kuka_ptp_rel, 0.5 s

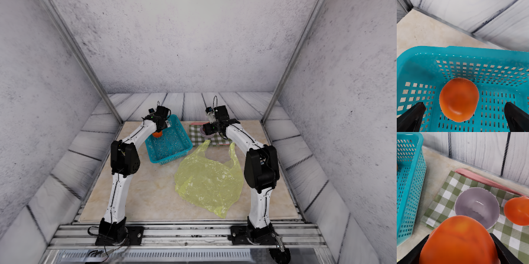R joints 17 118 100 -30 -10 -7, 530 -122 172, 61 35 -71, 46 -88 -4, 69. L joints -16 142 130 -46 -31 -38, 598 230 111, 58 39 -72, 53 -85 -3, 94. Camera -62 -59 804, 66 0 -75, 0 -100 -1

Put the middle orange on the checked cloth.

R: PTP_REL {A1 -12.97, A2 6.82, A3 -8.83, A4 14.92, A5 -12.09, A6 -11.24}
R: GRIP(49.7)
L: PTP_REL {A1 0.17, A2 -0.07, A3 -0.11, A4 0.11, A5 0.20, A6 0.15}
L: GRIP(94.8)
